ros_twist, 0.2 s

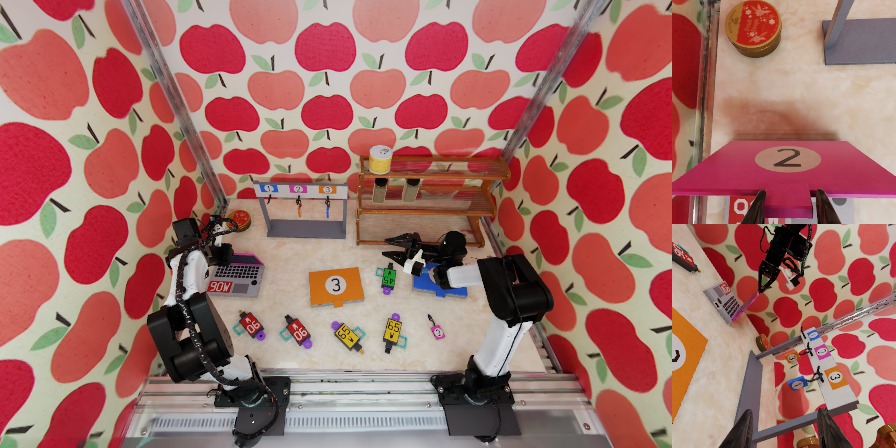R 350 -84 198, 14 99 4, 42 -10 90, 43. L 368 430 151, 60 -4 -80, -5 -100 0, 30. Camera -131 77 889, 64 0 -77, -1 -100 0

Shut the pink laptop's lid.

right_twist: {linear: {x: 0.000, y: 0.000, z: 0.000}, angular: {x: 0.00, y: 0.00, z: 0.00}}
right_gripper: {position: 0.043}
left_twist: {linear: {x: -0.076, y: 0.005, z: -0.033}, angular: {x: -0.04, y: -0.59, z: -0.02}}
left_gripper: {position: 0.000}
